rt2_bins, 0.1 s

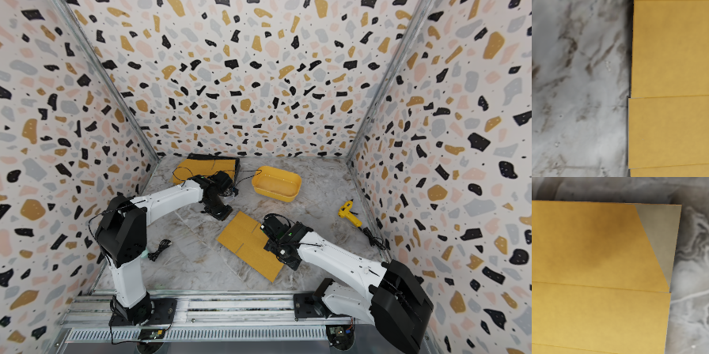R 162 -171 67, 17 4 -99, -56 -82 -13, 81. L 321 65 60, 3 -14 -99, -58 -81 10, 0. Camera -62 -91 791, 64 -3 -77, -3 -100 2

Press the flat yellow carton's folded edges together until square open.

0 128 131 122 130 128 128 41 129 128 122 129 129 126 255
